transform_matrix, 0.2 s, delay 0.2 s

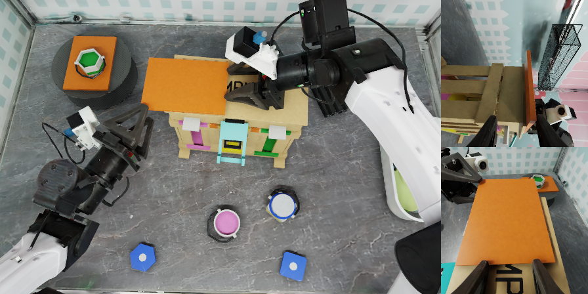R 422 -10 230, 8 86 -50, 100 -8 2, 50. L 359 153 203, 87 -49 -5, 5 -2 100, 41. Camera 122 1 729, 33 2 -94, 3 -100 -1
right matrix: 0.027 0.997 0.078 0.422 0.497 -0.081 0.864 -0.010 0.867 0.015 -0.498 0.230; gripper: 0.050
left matrix: 0.488 0.049 0.871 0.359 0.873 -0.016 -0.488 0.153 -0.010 0.999 -0.051 0.203; gripper: 0.041

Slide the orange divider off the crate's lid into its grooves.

left matrix: 0.469 -0.001 0.883 0.389 0.883 -0.003 -0.469 0.142 0.003 1.000 -0.001 0.220; gripper: 0.040
